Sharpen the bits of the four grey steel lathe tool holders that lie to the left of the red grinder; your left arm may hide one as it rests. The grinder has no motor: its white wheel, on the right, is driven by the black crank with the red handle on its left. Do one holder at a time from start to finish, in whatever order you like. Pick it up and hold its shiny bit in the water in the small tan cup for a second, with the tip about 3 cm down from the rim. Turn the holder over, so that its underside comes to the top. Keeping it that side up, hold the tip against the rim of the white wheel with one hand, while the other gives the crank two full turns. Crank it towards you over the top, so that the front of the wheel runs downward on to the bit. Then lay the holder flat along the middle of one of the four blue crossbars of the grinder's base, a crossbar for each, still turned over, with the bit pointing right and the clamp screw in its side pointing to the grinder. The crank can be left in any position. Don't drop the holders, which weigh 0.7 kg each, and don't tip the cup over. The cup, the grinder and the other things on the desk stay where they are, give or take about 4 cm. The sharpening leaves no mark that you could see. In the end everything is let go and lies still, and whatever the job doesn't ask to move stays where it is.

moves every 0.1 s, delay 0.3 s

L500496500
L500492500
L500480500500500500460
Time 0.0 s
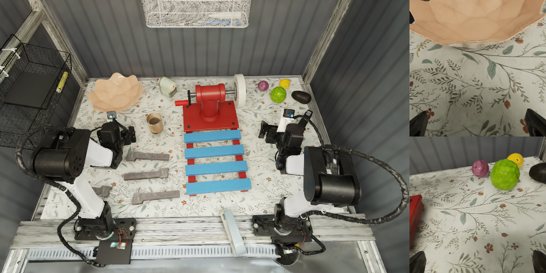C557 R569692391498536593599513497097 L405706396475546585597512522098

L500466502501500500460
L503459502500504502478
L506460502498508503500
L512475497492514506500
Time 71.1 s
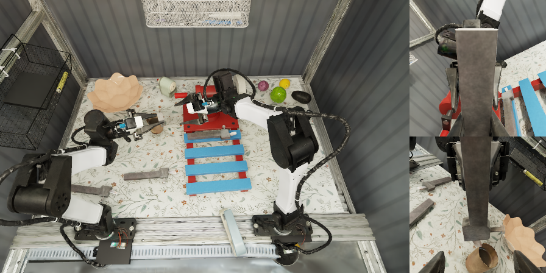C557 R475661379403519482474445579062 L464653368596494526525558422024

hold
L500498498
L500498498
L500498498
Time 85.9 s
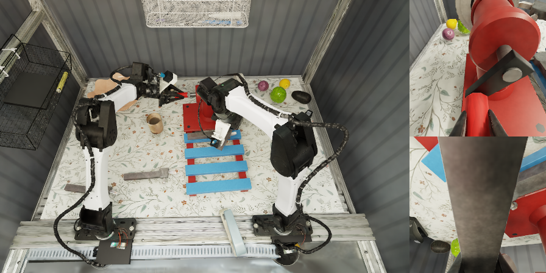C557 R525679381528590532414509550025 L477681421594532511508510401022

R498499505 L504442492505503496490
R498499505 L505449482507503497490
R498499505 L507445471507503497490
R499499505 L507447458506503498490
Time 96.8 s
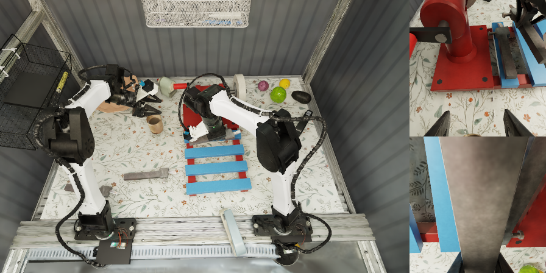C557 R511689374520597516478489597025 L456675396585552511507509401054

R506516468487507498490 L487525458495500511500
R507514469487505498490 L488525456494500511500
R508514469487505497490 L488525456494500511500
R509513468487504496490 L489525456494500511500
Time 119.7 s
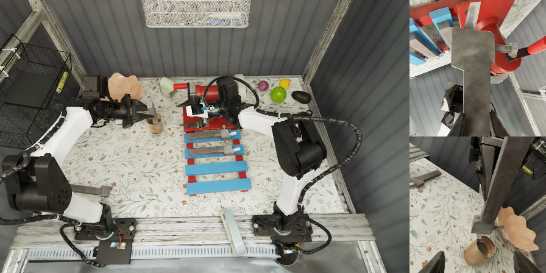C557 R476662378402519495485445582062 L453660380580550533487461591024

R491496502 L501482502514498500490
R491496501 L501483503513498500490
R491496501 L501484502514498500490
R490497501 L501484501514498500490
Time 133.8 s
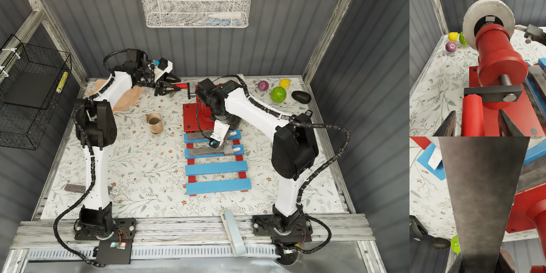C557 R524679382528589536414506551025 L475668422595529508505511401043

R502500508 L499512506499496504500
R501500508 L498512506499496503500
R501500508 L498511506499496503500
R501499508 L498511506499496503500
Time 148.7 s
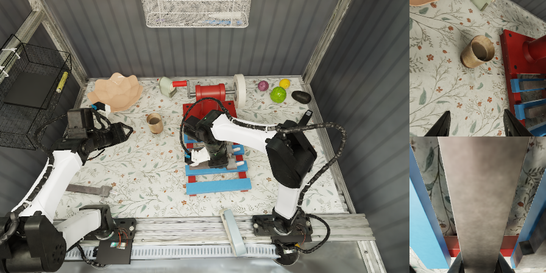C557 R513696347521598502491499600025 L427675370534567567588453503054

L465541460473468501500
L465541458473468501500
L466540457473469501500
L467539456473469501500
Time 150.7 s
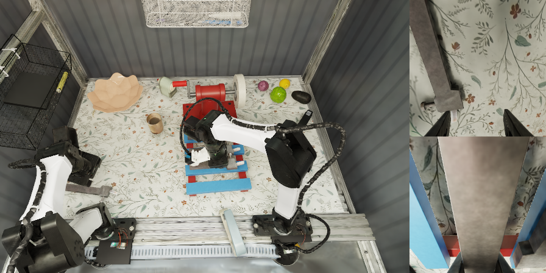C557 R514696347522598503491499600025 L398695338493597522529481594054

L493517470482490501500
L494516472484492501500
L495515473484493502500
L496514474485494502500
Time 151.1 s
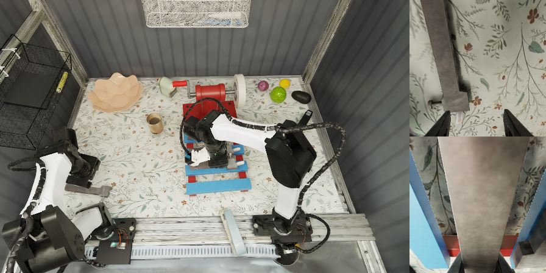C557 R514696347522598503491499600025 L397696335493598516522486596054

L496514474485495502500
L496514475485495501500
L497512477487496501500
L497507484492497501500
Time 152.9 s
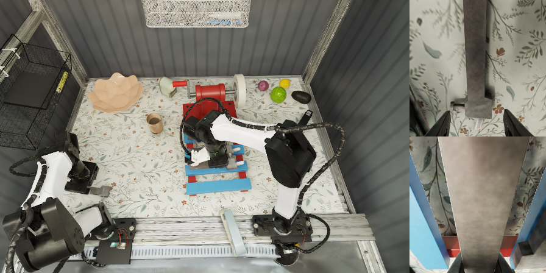C557 R513697348521598503491499600025 L395700328490599502516500599054

R500512499499499500490
R501510499
R501509499
R501508498
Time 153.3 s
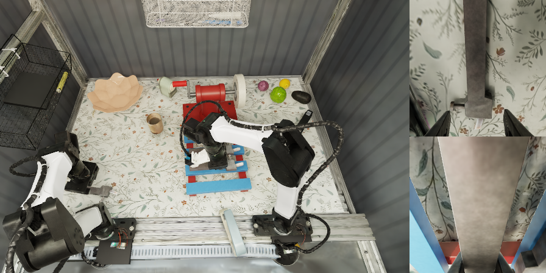C557 R513700348522598503491499600025 L395700328490599502516500599054

R502506498
R502505498
R502504498
R502504498
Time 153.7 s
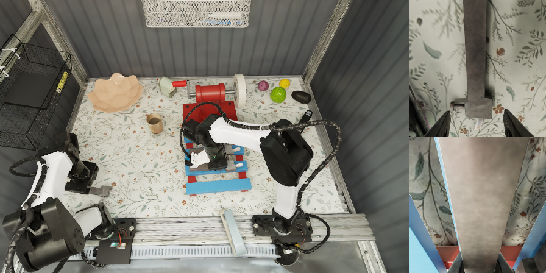C557 R513701348522598503491499600025 L395700328490599502516500599054

R502504498
R502503498
R501502498
R501502498
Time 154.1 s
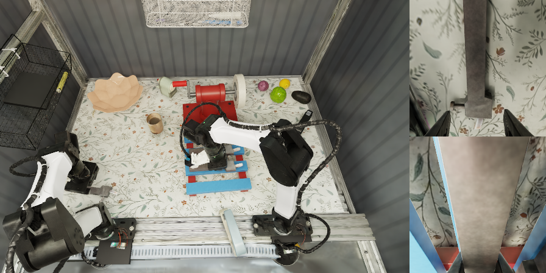C557 R513702348522598503491499600025 L395700328490599502516500599054

R501502498
R501502498
R502502498
R502502499
R502502499
R502502499500500500526 L498503500
R502502499500500500526 L496506500
R501500499500501500523 L490513501
R498496502 L485519504
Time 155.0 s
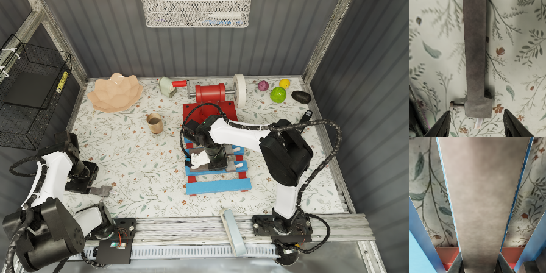C557 R513702348522598503490499600026 L395700328490599502516499599054

R497486502501501502500 L479525506
R497476502501501504500 L476529509
R497463502500501509500 L477524510503501501500
R495454503500501513500 L480518511504502502500
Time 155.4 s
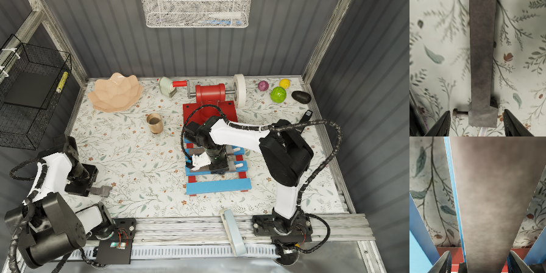C557 R514703347523597502489500599050 L393705327491600500515502599054

R495454503500501515500 L484512512504502502500
R495464502500501512500 L487508510503502502500
R495472499498501511500 L491506507
R495476499498501511500 L493504505
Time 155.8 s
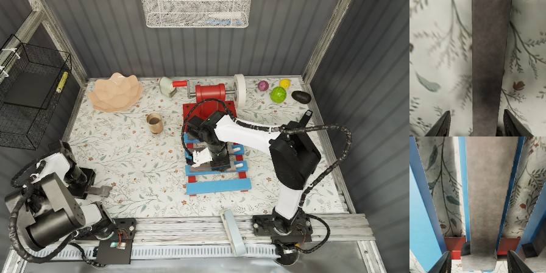C557 R514695347516599502489499599050 L388712328492600499514502599054

R494476501499501512500 L495503503
R493475502500501512500 L496503502
R492477502500501511500 L496504501
R492479503500501510500 L496504501
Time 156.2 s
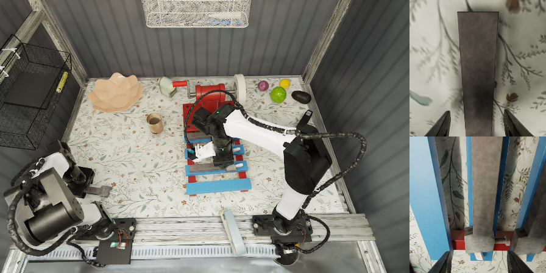C557 R515689347508600500489500599050 L386714329491600501516500599054

R493481503501501509500 L496503501
R493481503501501510500 L497502502
R493480504501501511500 L497502502
R493482504501501509500 L497502502
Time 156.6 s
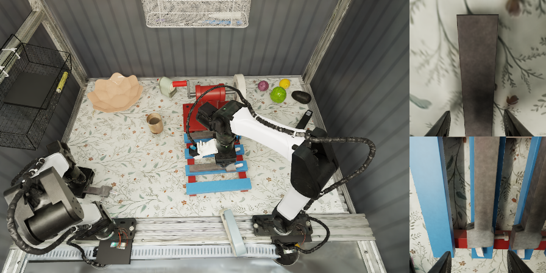C557 R514685346501600499489501599050 L386714329491600501516500599054

R493485504501501507500 L497502502
R492488503501501506500 L498501501
R492488504501501505500 L498500501
R493488504502502505500
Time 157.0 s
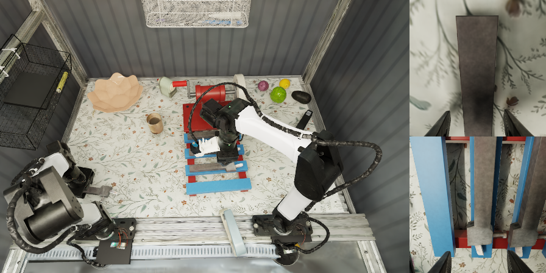C557 R515683346496600499489501599050 L385714329491600501516500599054

R493488504502502505500
R494490504502502504500
R496493503501502503500
R498496502
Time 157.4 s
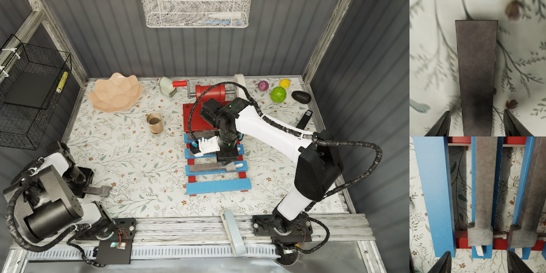C557 R514682346494600499489501599050 L385715330491600501515500599054

hold
hold
hold
R499499501501499503500 L500500500500500500460
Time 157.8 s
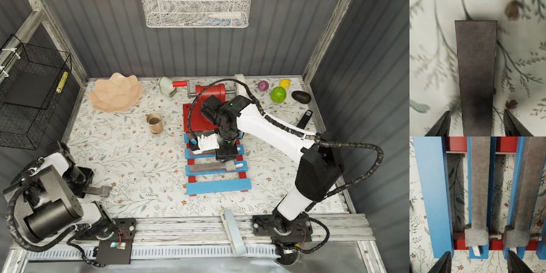C557 R513680347491600500489499599050 L385715330491600501516500599054

R497498502501498505500 L500500500500500500460
R494495505503494512500 L500496501501500500465
R491495507503491517500 L500493502501500501477
R488495510504488521500 L503482506502500502477
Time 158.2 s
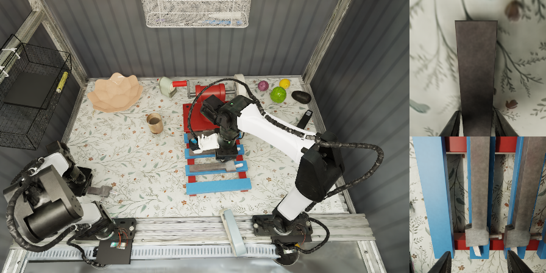C557 R513680347490600500491499600050 L385715330491600502515500599030

R484495511505486523500 L506472510503500503477
R480495511505484525500 L514462516504500504490
R478494511506483526500 L519457523505499504490
R482496507505486519500 L513465519505497504490
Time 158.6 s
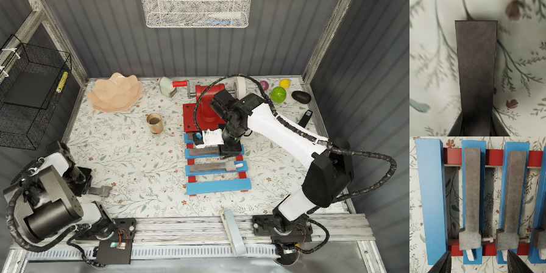C557 R512676350474597502488494599050 L386714329491600501516500599024

R482495507505486519500 L516469516504495503490
R481494507505486520500 L522471514502494503490
R485496507505488518500 L520472514502496503490
R484494507505488520512 L520465517505497503490
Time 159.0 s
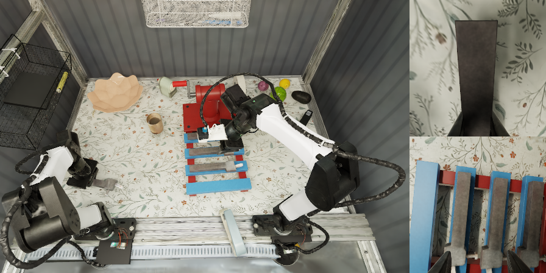C557 R509674353454589503480487597050 L392706335490599504520498598024

R482492508506486523512 L517460517507498504490
R481490510506486526507 L516452519511503506490
R480490510507485526500 L515447519515509507490
R482495506505487521500 L507455514513506507490
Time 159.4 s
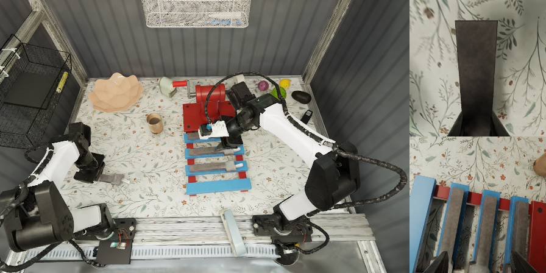C557 R506671356440580501475480595058 L400701338490599503520499598024

R482497506504487520500 L504454515514508508490
R483499506504488520500 L505453519514510509490
R486500506503489518500 L505454521515511508490
R486499506503489519500 L507448526518512508490
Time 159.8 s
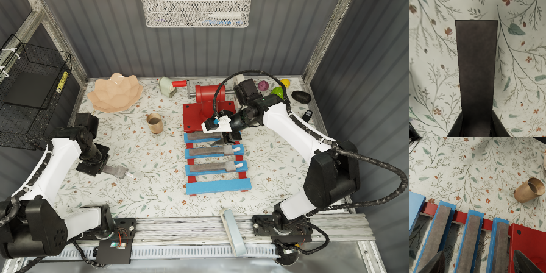C557 R502666360424565499472468591062 L406690342488599512530492595024

R486497507504488521500 L507446527519513509490
R487498507503489519500 L506449526519513509490
R487499506503489520500 L507446528520514508490
R487497505504488521500 L507443529521514508490
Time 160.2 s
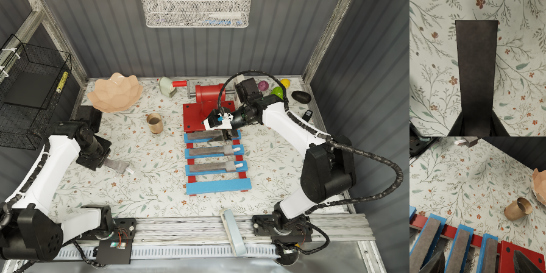C557 R499664362414551495471460587062 L409681346485597520541487590024

R489498504504489519500 L506444528521513508490
R491499504503490518500 L509441531523514508490
R493501503503491516500 L509440532524514508490
R494502501502492514500 L508442531523513507490
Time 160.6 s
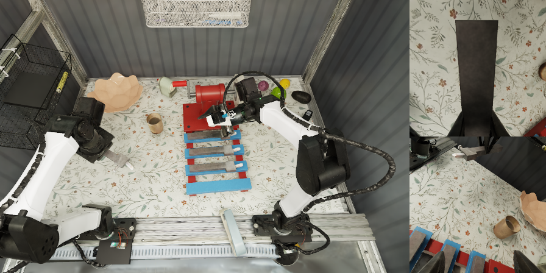C557 R496661365407536489472452583062 L413671351485594531555482582024

R496505500500494510500 L510441535525515507490
R497507499499496507500 L512440539527517508490
R498509499498497504500 L516445544530519509490
R499511499497498502500 L519448549533520508490
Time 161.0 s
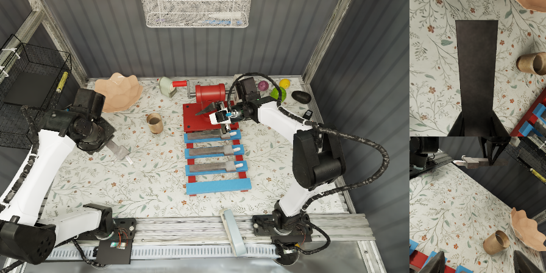C557 R494659367404523484474444579062 L416662355487590542567477570024

R499511499496498501500 L520452552536521507490
R499512499496498501500 L520456552537521506490
R499511499496499500500 L521457551537522506490
R500507499 L525452551539523504490
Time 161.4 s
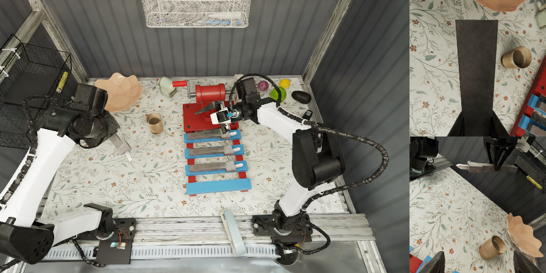C557 R494658367403519483475442577062 L421657361491584553582476552024

R500502499 L521445544537517501490
L523440545538518499490
L518437538535513498490
L521437541537516498490
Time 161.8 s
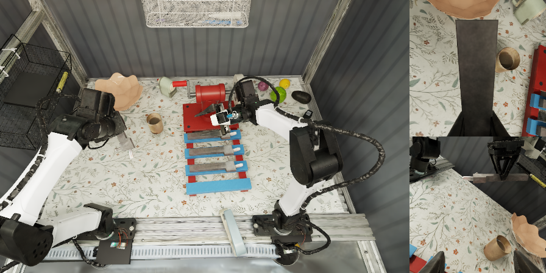C557 R494661367404519481474445579062 L425662368497578562593478531024

L517438536535511497490
L519438540537514498490
L516436536535510497490
L513434533533508495490
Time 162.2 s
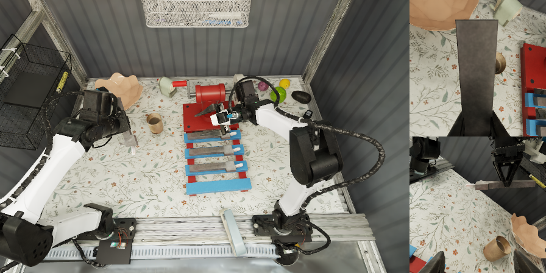C557 R494661367403518481474444579062 L429662373506572569597479515024

L510433529531504494490
L514435535534509496490
L513436533533508496490
L518436539536513497490
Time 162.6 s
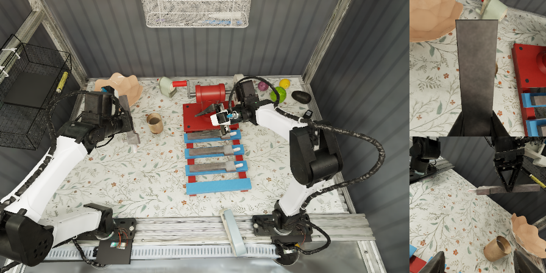C557 R494661366403518481474444579062 L432662376512568572598479504024

L516434536534510496490
L514433534533508495490
L511431528532505495490
L509430526531503494490
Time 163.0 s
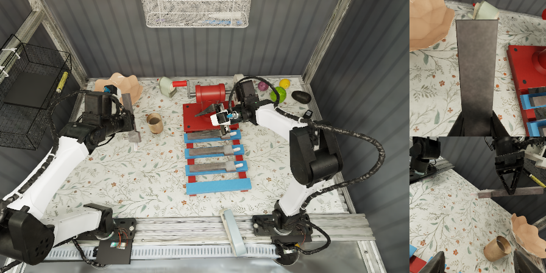C557 R494661366403518481474445579062 L433663379516565574598480495024

L508432524530502494490
L513432532534508495490
L513433531533508496490
L517437536535513497490
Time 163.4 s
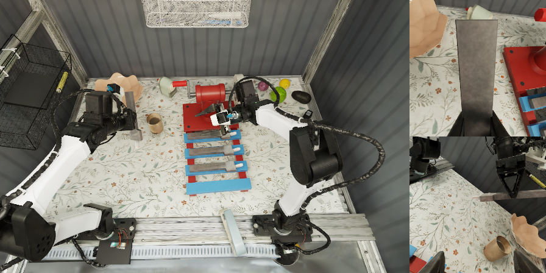C557 R494661366403518481474445579062 L435663381519563575598481491024

L521445538535517500490
L525451542535521501490
L527453542536523502490
L523449534534519500490
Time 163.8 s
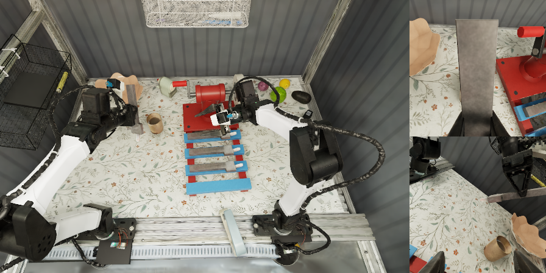C557 R494661366404518481474445579062 L437658385526554580596482480024

L522443531535518500490
L521439528535517500490
L520440528535517499490
L517441525533514499490
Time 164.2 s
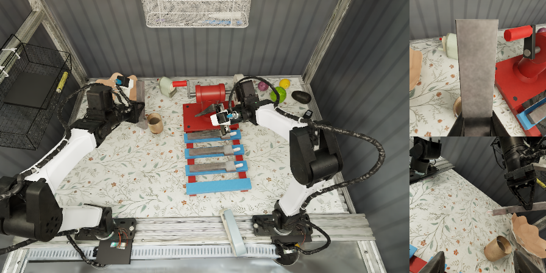C557 R494661366404518481474445579062 L442661393539548579592487463024

L516439522533514499490
L516437521533514499490
L516436520533514499490
L515437521533514499490
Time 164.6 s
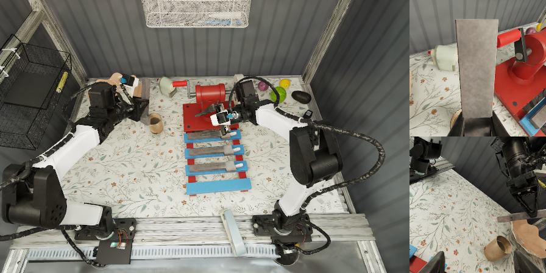C557 R494661366404518481474445579062 L445662397548542577587492451024

L514435519532512498490
L513432518534514498490
L511430516533511498490
L510429515531509497490
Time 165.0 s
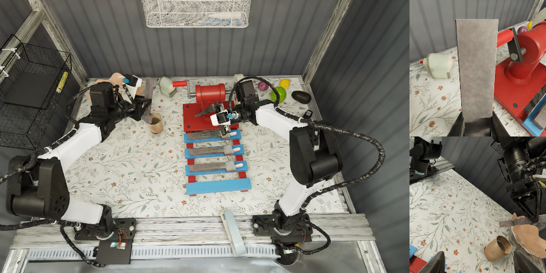C557 R494661366404518481474445579062 L447663399555539574581496442024

L511431514532511498490
L511433513531510498490
L509435513529509498490
L508437511527506498490
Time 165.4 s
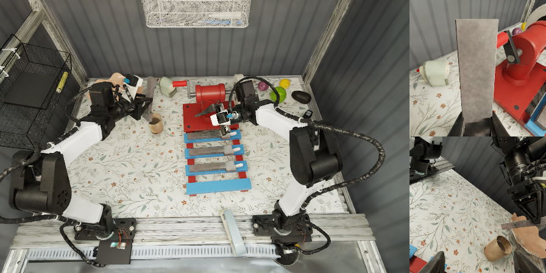C557 R494661366404518481474445579062 L448662400559535572577499437024

L508437511527506497490
L508438511526505497490
L507438511526505497490
L506442510525504497490
